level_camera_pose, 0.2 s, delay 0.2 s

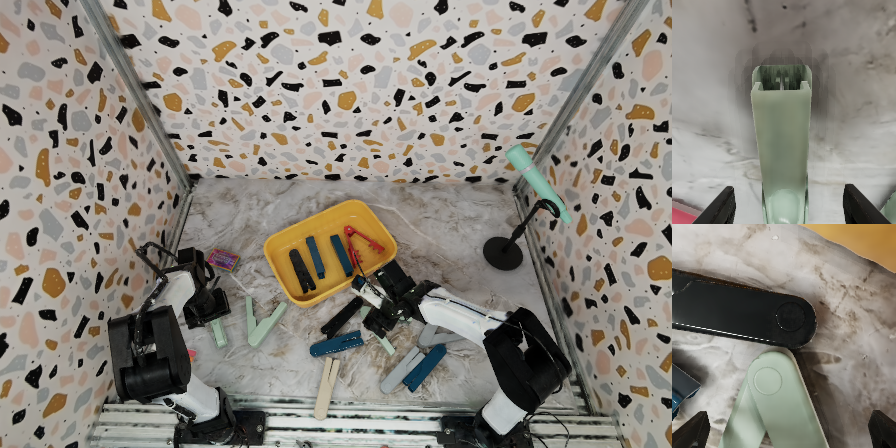R 106 943 367, -32 92 22, 56 -1 83, 93. L -336 948 351, 1 100 0, 91 -1 42, 60. Camera 986, 0 82 57, 100 1 0
R526736342468592522556499583093 L416737338501600500591499542060

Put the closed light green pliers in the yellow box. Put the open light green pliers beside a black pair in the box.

R527739341470593520556500583090 L416739338501600500591499541056
